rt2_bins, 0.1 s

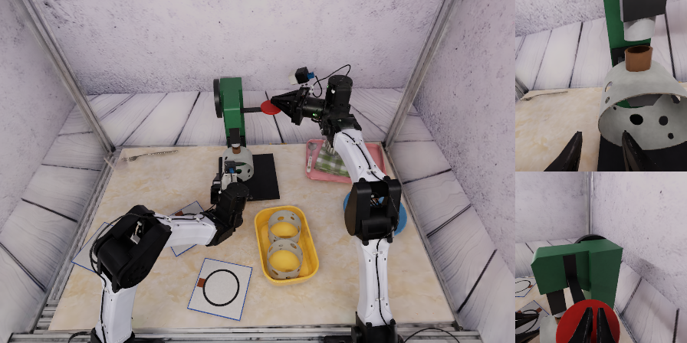R 584 -107 358, 37 93 -1, 93 -37 3, 3. L 468 58 154, 97 18 -16, 15 -97 -19, 37. Camera -133 -49 875, 65 0 -76, -2 -100 -2

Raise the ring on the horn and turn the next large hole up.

0 128 128 137 129 131 106 246 131 129 127 127 128 126 147
